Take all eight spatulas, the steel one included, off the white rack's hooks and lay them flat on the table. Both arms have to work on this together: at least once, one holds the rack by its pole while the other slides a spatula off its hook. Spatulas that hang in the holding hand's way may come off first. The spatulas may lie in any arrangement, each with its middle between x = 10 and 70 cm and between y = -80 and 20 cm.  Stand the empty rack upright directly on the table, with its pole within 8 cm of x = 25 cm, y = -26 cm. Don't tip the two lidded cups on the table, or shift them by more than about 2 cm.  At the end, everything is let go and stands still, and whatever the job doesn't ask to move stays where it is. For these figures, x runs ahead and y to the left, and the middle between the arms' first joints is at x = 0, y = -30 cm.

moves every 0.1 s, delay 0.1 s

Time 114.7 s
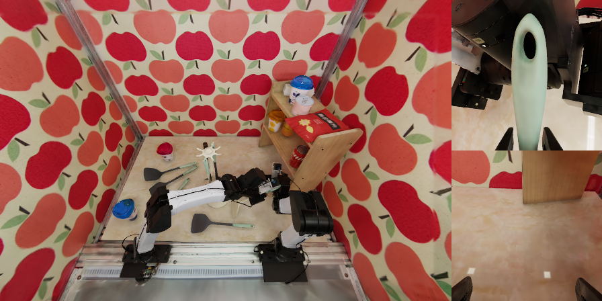C550 R563702381498529596600502502091 L545679338566570526523514404027

hold
hold
hold
hold
L500501499499501500486
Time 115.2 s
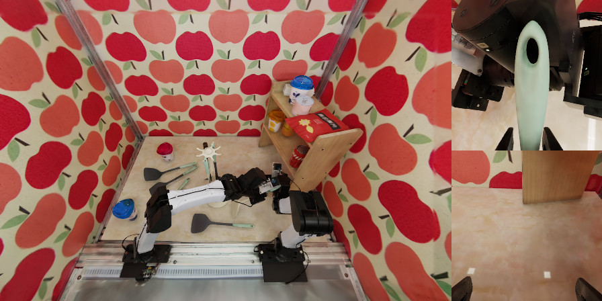C550 R563702381498529596600502502091 L546678338567570526523514404027

L500501498499501500486
L500501498500501500479
L500501498500500500485
L500501499500500501486
